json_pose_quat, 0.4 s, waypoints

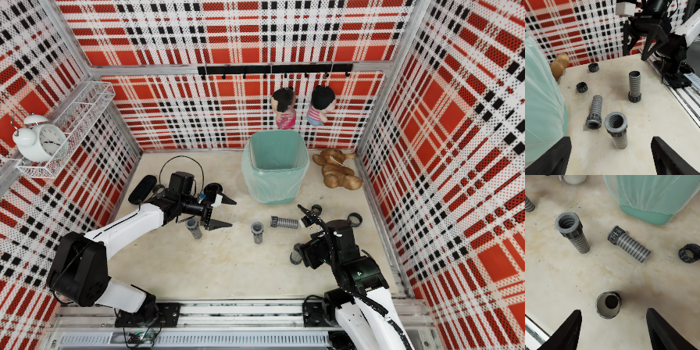R 176 -214 167, 57 41 -71, 55 -84 -4, 63. L 263 31 204, -8 -96 -28, -98 13 -15, 72. Camera -129 -86 890, 63 1 -78, 0 -100 -2
{"right": {"position": [0.176, -0.214, 0.167], "rotation": [0.125, -0.888, -0.258, -0.359], "gripper": 0.063}, "left": {"position": [0.263, 0.031, 0.204], "rotation": [0.407, 0.493, -0.630, 0.441], "gripper": 0.072}}

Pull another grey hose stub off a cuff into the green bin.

{"right": {"position": [0.151, -0.223, 0.154], "rotation": [0.068, -0.931, -0.248, -0.258]}, "left": {"position": [0.255, 0.018, 0.192], "rotation": [0.422, 0.489, -0.631, 0.429]}}
